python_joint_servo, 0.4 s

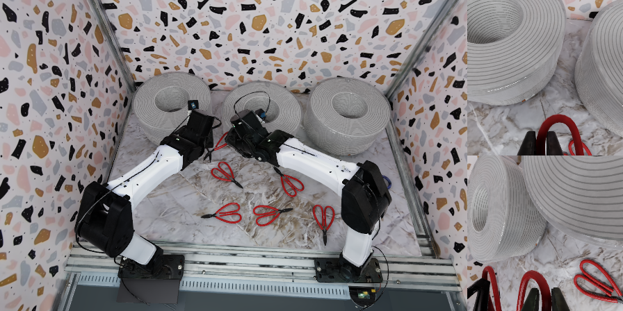R joints 47 108 88 -23 9 71, 379 60 190, 62 40 -68, -24 -73 -65, 9. L joints -28 86 64 -23 -25 -23, 397 175 194, 76 7 -64, 10 -99 1, 9. Camera -147 48 931, 52 1 -85, 2 -100 0
right.servo_j([0.814, 1.889, 1.529, -0.401, 0.164, 1.247])
right.gripper.move(0.009)
left.servo_j([-0.487, 1.508, 1.116, -0.396, -0.436, -0.410])
left.gripper.move(0.009)

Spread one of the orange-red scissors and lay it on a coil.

right.servo_j([0.826, 1.871, 1.490, -0.358, 0.224, 1.299])
right.gripper.move(0.000)
left.servo_j([-0.501, 1.524, 1.137, -0.429, -0.531, -0.469])
left.gripper.move(0.000)
